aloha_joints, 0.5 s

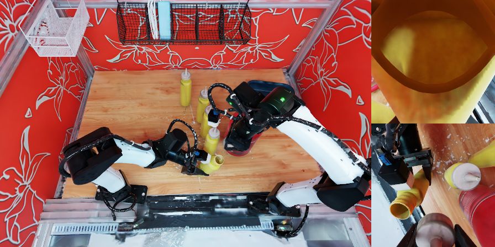R joints 49 81 93 -88 -10 -18, 144 -88 256, 1 29 -96, 93 -35 -10, 43. L joints -52 85 23 29 43 26, 106 -30 94, -17 -91 -39, -98 20 -4, 49. Camera -165 44 871, 51 3 -86, 8 -100 1
[-0.916, 1.477, 0.408, 0.504, 0.743, 0.454, 0.52, 0.859, 1.407, 1.620, -1.540, -0.173, -0.319, 0.45]

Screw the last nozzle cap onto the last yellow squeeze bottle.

[-0.915, 1.481, 0.407, 0.503, 0.749, 0.450, 0.48, 0.917, 1.335, 1.563, -1.558, -0.210, -0.340, 0.41]
